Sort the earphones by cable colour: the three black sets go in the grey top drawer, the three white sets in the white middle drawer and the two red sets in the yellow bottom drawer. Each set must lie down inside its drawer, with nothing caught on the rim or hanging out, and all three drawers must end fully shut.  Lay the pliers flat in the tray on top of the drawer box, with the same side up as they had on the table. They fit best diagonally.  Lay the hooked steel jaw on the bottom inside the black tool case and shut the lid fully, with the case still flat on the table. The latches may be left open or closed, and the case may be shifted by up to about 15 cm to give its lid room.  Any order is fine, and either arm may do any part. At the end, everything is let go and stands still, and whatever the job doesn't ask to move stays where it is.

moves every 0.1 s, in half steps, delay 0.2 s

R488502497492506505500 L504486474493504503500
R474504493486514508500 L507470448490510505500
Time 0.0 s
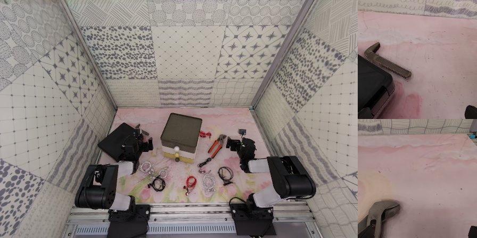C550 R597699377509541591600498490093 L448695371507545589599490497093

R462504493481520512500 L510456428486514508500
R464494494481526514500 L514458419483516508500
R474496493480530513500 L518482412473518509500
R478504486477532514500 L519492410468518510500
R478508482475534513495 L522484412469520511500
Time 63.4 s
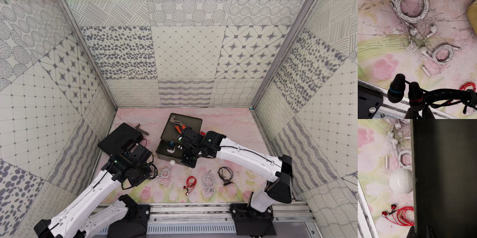C550 R507672327463592513533500595013 L462675309512597520580478555011

R496500491 L496432540520530506490
R495500482 L501432543518530505490
R494502480 L507434545518530505490
R490502463 L509458531512522503490
R487506449 L508484517506516502490
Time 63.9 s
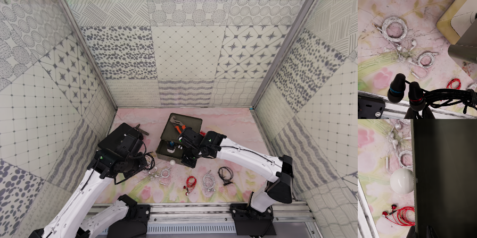C550 R506671326462591513533500595013 L460659316515594532587472540011

R486510439 L505502508502510501490
R485512434 L505502508503508499490
R486510437 L506502509503506499490
R486510439 L505500510503506499490
R490510449 L505500510
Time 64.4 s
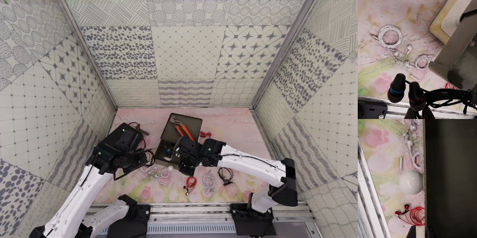C550 R503670315461591513531499595013 L461657317515594532590474535011

R492512457 L505500510
R497502475498504499514 L506500509
R501492487498504499514 L505500508
R515464491499504497507 L502502504
R526438488
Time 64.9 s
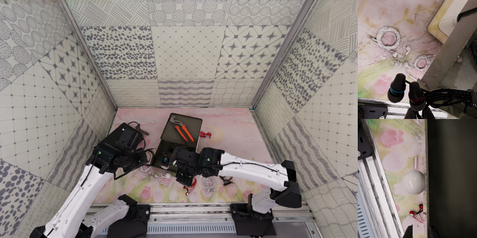C550 R501670308461591513531500595026 L461657318516593533591473533011

R526440488
R554468496499510497500 L527502505498506503490
R581502504498520492500 L555502514497514508490
R597520514499528490500 L578500523497520512490
R578522516499526490500 L558494527501510510490
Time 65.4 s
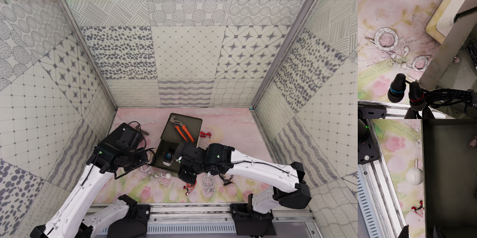C550 R506660307458590514534501594026 L465658318517594531593474527011

R573524520499528490500 L555486530506506509490
R576526522498530492500 L555480525509508508490
R589530523498534492500 L569478529508514510490
R573522520500528493500 L552486526505510510490
R569524518500528493506 L552490526504510512490
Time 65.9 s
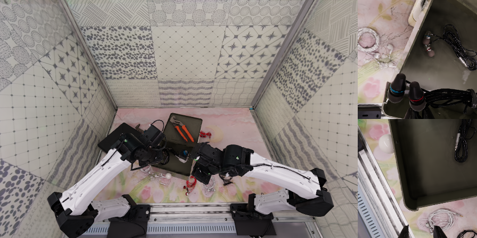C550 R523662310462590520550502586026 L480658322514595526597482513011

R573536520498530492506 L558488525504512512490
R587548524498534489500 L571486526503518514490
R565536520498528492500 L548492518501512513490
R562536518500526493500 L522508509501508513490
R564546519500528493500 L503518502502504511490
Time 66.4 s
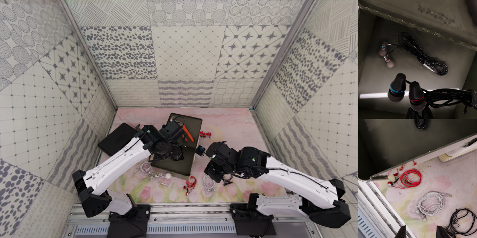C550 R538665314466590527566502576031 L496658328512596525599487503011

R577558520498534492500 L503526502504504509490
R557542519500526493500 L502526504502504508490
R549544519500526496500 L500532504502502508490
R551554520502528497500 L500534504503502507490
R563570521500532496500 L498542503
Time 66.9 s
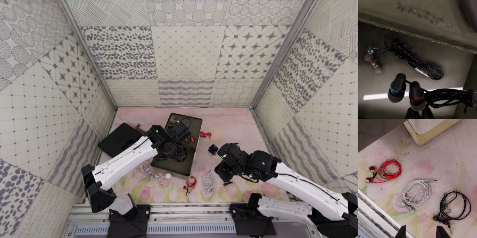C550 R550671317472591532577501564031 L497662328510596524599490500011

R548552518500526496500 L496528502
R542550520502524497506 L497522505
R544558523502526497506 L497522505507500500490
R557572522500530496500 L495530504
R545556519499524497500 L495520504
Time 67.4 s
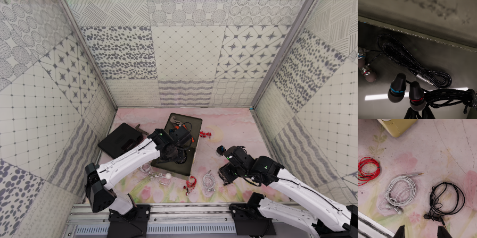C550 R561682319479591536587501549036 L497670328508597523600492499011

R540552518501522498500 L497508505507498500490
R542556520503524499500 L497502505507498500490
R553572517501528498500 L495504504
R539556513499520497500 L492502502
R538554515499518497500 L492496502
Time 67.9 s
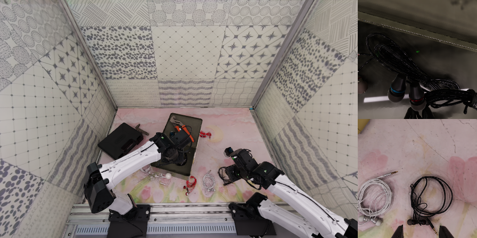C550 R573694322487591540595501530036 L498675328508597523600492499011

R542556520501520498500 L490494501
R553572517501524498500 L490492501
R540556511500516500500 L488492500
R515530510 L488492500
R498510511 L491494499
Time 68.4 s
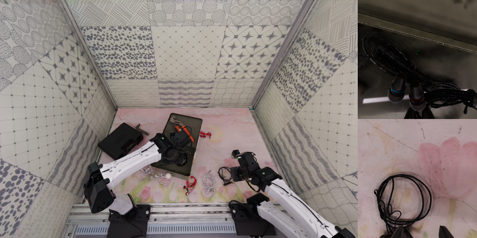C550 R584706324496591541599500512036 L498675329509597524600491499011

R494508506 L492498497
R498510499 L495502497
R500512496 L496502495499500502514
R500512496495498497500 L498502496497500501512
R500512496 L498500496497500501510
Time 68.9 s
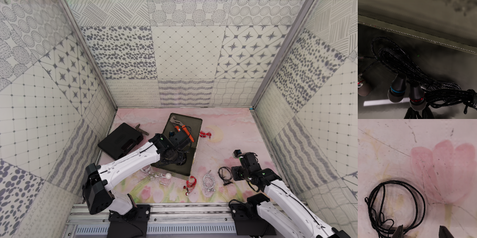C550 R583705326494590543599501512036 L497674329508596526600492499012

R500508496
R500508496
R499504497
L502486501
L502472501
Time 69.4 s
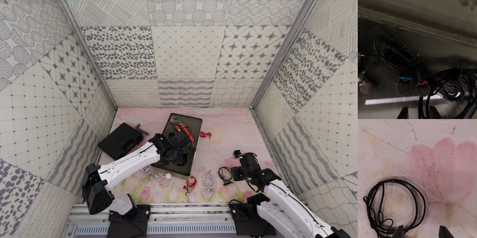C550 R584706325494590542599501512036 L496675329507596526600493499022

L503448502
L505438503
L504444500
L501470498
L500482496495500504500
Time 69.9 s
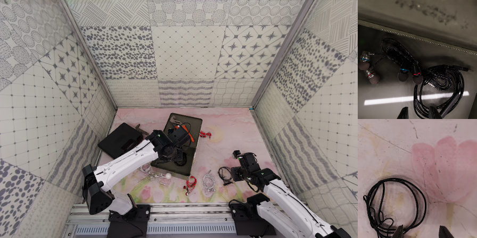C550 R583706325494591542599500513036 L497665329510596528600490499022

L502486497495500504500
L506480499
L506480502
L506484502
L504486500
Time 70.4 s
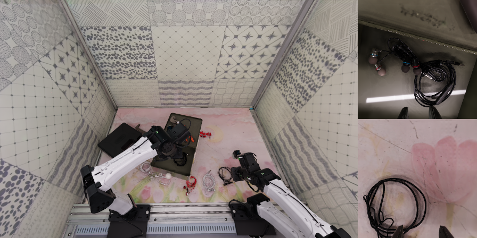C550 R583706325494591542599500513036 L496660329509596527600491499022

L506486502
L508486503
L508492503
L508498503
L508502503
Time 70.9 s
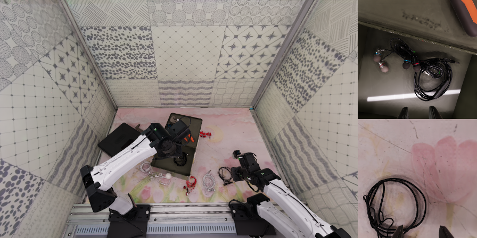C550 R583706325494591542599500513036 L496657328508596527600492499022

L510502504
L510502504
L511502505
L510502504
L508500503
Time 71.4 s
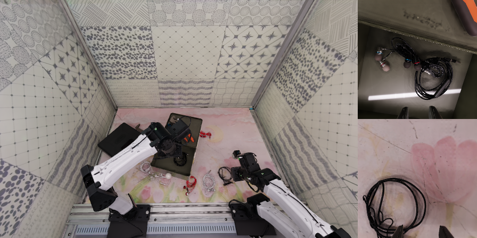C550 R583706325494591542599500513036 L496657328507596526600493499022

L504500500
hold
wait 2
R502528508500496500506
R503556518500492500506
R502558515500492500500
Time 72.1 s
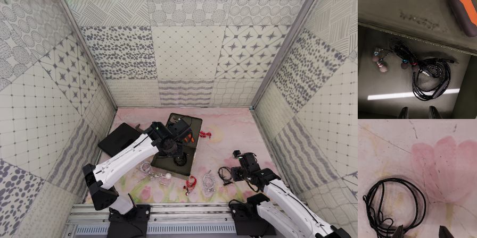C550 R583707325494591542599500513039 L496657329508596526600492499022

R499556513501494503500
R491542518507494504500
R490534520508496505500
R494530513507498504500
R495520508504498505500
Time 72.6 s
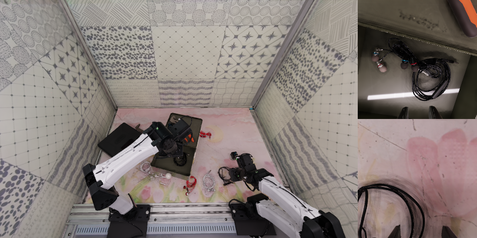C550 R584717327495591540599498516042 L497657329508596526600492499022

R497512505
R497508501
R498510496
R500512493
R500512493
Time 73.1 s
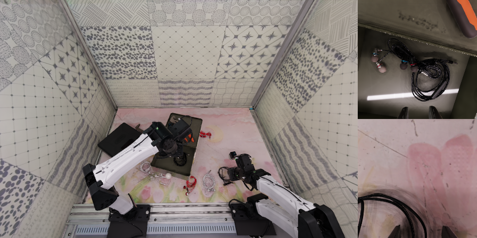C550 R583718329495591542599498516042 L497657329508596526600492499022

R500510493
R499506494
R499504497499500502460
R499504497500500500460
R502504497498500499481
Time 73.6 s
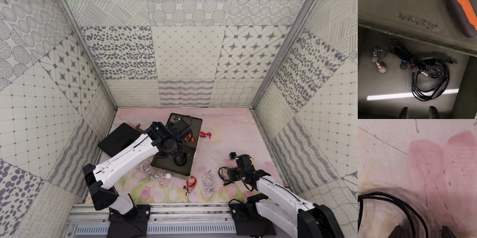C550 R583719329492591542599501517020 L497657329508596526600492499022

R505504496498502499488
R505504496497502498488
R503504495497502498489
R503490495
R504472498
R505440496
R503404499
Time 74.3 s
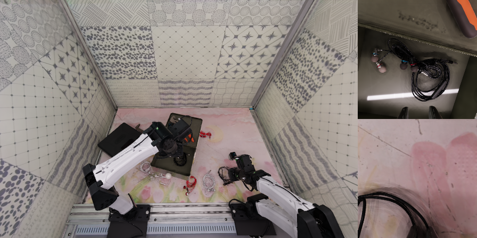C550 R583719328492591541599501517012 L497657329508596526600492499022

R500414507
R502446501
R505486489
R503492492
R501488503
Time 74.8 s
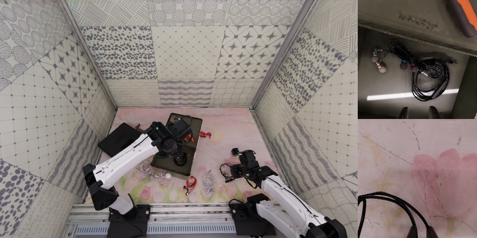C550 R583709328493591541599501517012 L497657329508596526600492499022

R500486507
R498484511
R498486511
R497490508
R498496503
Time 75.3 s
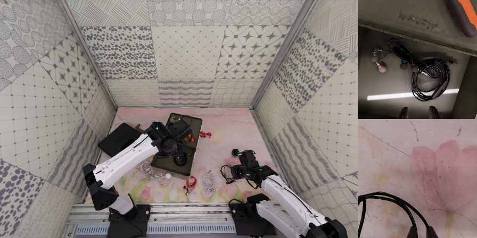C550 R584708328493591540599500516012 L497657329508596526600492499022

hold
hold
hold
R483474501503490499490 L494494480509502501506
R467450500502482501490 L490488460516506501506
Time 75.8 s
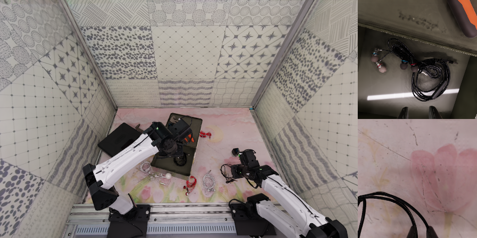C550 R584707328493591540599500515012 L497657329508596526600492499022

R453428499502478501490 L482480446524506499500
R467448496500484500490 L483476468523502498500
R470458488495484497490 L482480479525498497506
R471460482492484495490 L485490483528498501506
R459440486493480496490 L482496472531500503500
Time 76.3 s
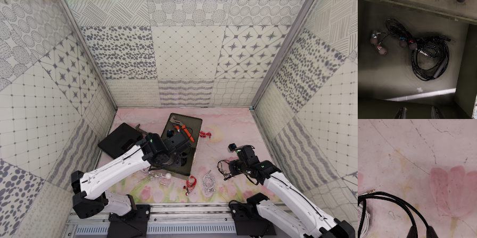C550 R576695330487589543596501527012 L495655319511593534599491492030

R472454492497486498490 L487490483526498500500
R474458488495486497490 L485490486528496497506
R474456486493484496490 L485494483530496498506
R461440487495478497490 L480502471533498500500
R472456492497484498490 L486494484527496498500
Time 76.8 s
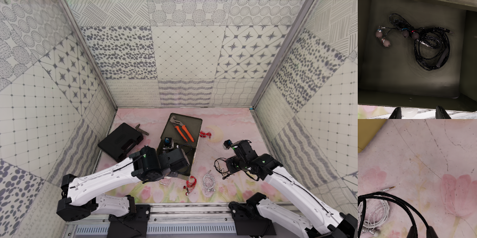C550 R567684329483590540592500539012 L492656310512588546599494485038

R470460488497484498490 L484502492528494497507
R464462486493480496490 L483510494530494498507
R450446490495474497490 L480520483533498500500
R465460495497482498490 L488508493528496497500
R459468493497480498490 L490508501529494495506
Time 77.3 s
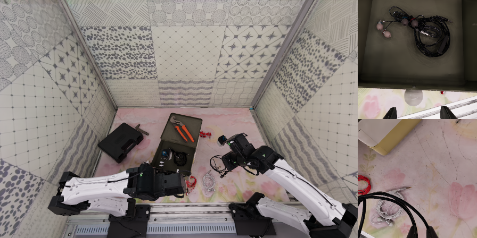C550 R558671330478590538586500550012 L490660302516581557597497478044

R452474491493476496490 L489514502532494494506
R432464495495470497490 L488522497535498496500
R450474497497478498490 L492510502528498494500
R447482495497476498490 L495512504529496492506
R439490495497474498490 L495518504531498491506
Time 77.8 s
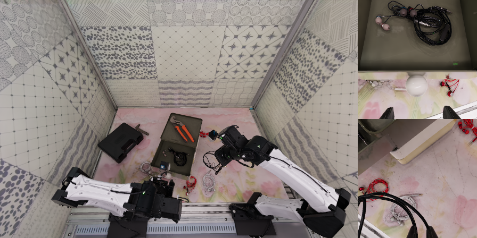C550 R547663331474590535579500561012 L488667298518572568596501474049

R419486501497470498490 L493532496536502495500
R439492499498476499490 L494520501529500495500
R438498501498476499490 L499500509520496494500
R432502502497476501490 L503484514514494492500
R412502508497472501490 L501484513512496496500
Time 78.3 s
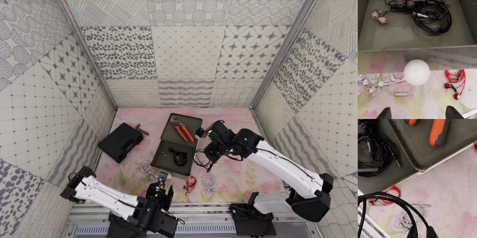C550 R535660332471591531571499571012 L487674296521562575596502472055

R433504505497478501490 L500486512511498498500
R431506504499476502490 L500488512510498499500
R426502505501474503490 L499490509509498501500
R408500508500470504490 L498494506506500502500
R429506504498476503490 L497496505
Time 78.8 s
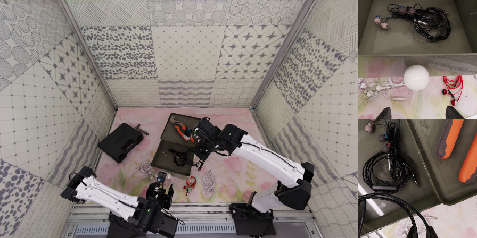C550 R521660334468591527562498579012 L488672297522559578596499473055

R430508503499476502490 L496496502
R424506504499474502490 L496498502
R406504507499470502490 L496498502
R432512499497476501490
R438520496495474497490
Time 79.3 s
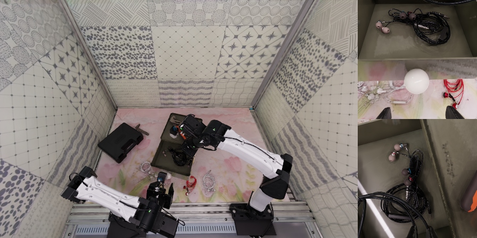C550 R504659338463590524551498586012 L488672297522557579596500473055

R436520497495472497490
R419516501497470501490
R439544495497476498490
R468564487493482496490
R487574487495488497490
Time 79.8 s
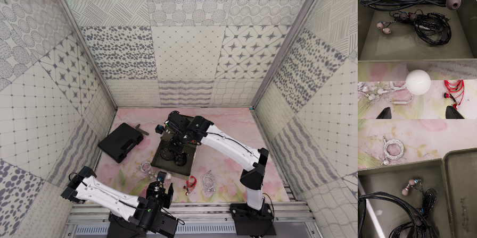C550 R490661340460590519540498592012 L488672298522557579596500473055

R489576491496492500490
R490556494498494503490
R486524496501494510490
R485498498504494512490
R490490496502494511490
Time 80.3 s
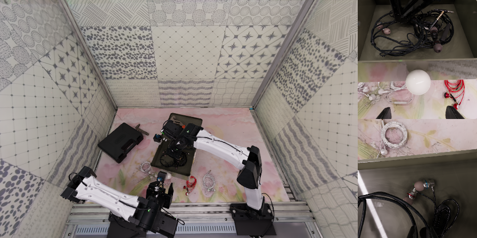C550 R490677339466593515537499593012 L488672298522557579596501473055

R494488494502494508490
R495488492500494507490
R498488492501494506490
R498490492501494506490
R500490493500494504514
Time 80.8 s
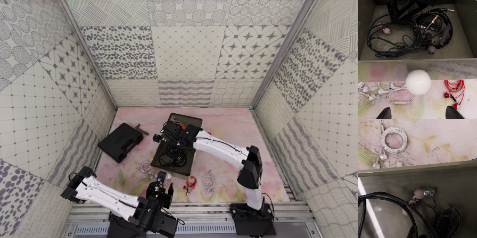C550 R489677340463592516537499593012 L488672298522557579596501473055

R499492494500496504513
R498496496499498502511
hold
R501504498
R501504498
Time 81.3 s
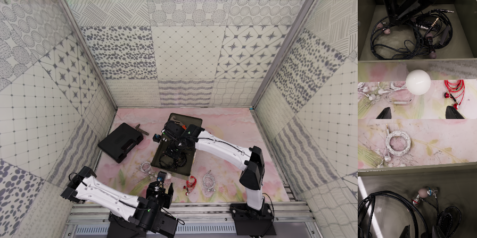C550 R489675339461591515535500594024 L488672298522557579596501473055

R501490498
R501476498
R501456498
R500450500
R501460498
R505492496495500492500
R506510494493500489500
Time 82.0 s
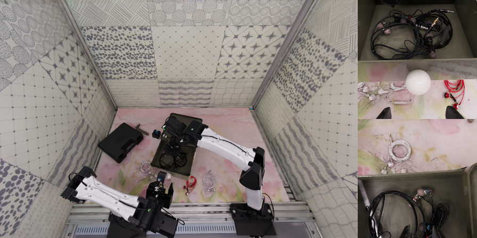C550 R488663339456588518535499594024 L488672298522557579596501473055

R505520496491500487500
R501510498493500489500
R498506499495500492500
R498506499495500492500
R501510498494500491500
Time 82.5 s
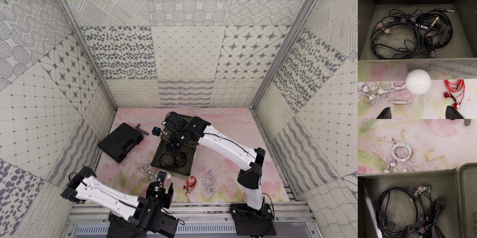C550 R489659339457589517535499594024 L488672298522557579596501473055

R498508499495500492500
R498514499495500492500
R498522499495500490500
R497526501495500490500
R494526501495500492500
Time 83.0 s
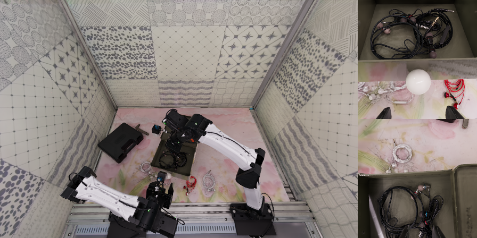C550 R489656339457589517535499594024 L488672298522557579596501473055

R497528501495500492500
R494526501495500492500
R496524502495500492500
R497518501497500493500
R500504500
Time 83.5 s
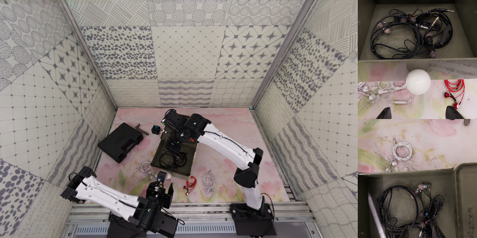C550 R489659339460590515535500594024 L488672298522557579596501473055

R501494498
R500490500
R500496500
R501496503
R501496503
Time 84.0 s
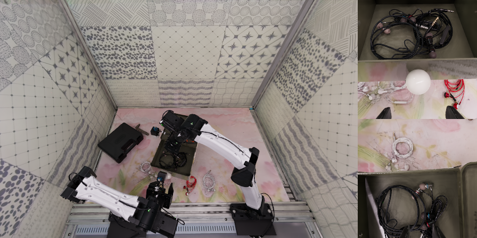C550 R489660338461591514534500594024 L488672298522557579596501473055

R501496503
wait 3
R531492496502502501507 L502506511
R559488490502502501507 L507512523
R572482487 L507514526
R577462490505500508507 L510522530501504506500
R579456495505500510507 L514526530502506508500
R573470494505500508500 L513526527502506508500
R571476488501498506507 L517520530501508506500
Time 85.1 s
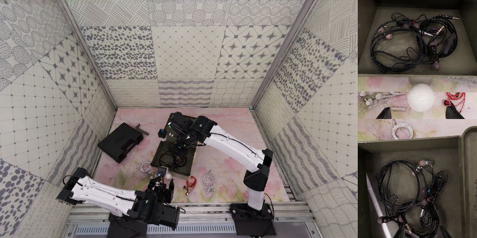C550 R502659335463592514535500594036 L488673304520558579597498477055

R573480485501496506507 L521516534502508504500
R569484484 L519512533502508504500
R577480483500496504507 L527510548502510504500
R579480479500496504507 L531508562502510504500
R576486477 L533508564502510501500
